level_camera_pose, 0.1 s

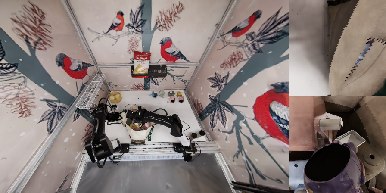R -48 741 344, -1 90 43, 100 0 2, 90. L -227 710 336, 53 81 26, 84 -54 -4, 10. Camera 884, 0 76 65, 100 0 0
R488685336499590543600500502090 L443678334553581526584446496010

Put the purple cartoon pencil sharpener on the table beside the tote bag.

R487691337500592540600499504091 L443678334553581526584446496005
